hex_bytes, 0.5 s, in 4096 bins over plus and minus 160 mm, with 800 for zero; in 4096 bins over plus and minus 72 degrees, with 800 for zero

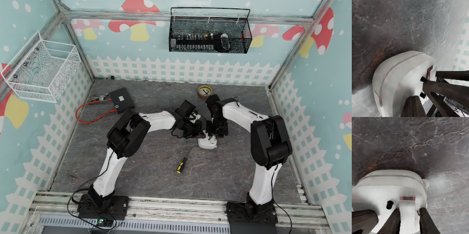R 206 823 452, 0 100 -1, 99 0 -14, 21. L 155 825 455, 75 66 -9, 65 -75 -7, 3. Camera 875, 2 82 57, 100 -2 0

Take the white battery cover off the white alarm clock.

8638977038067FB8ACD6E800800800800800800F55
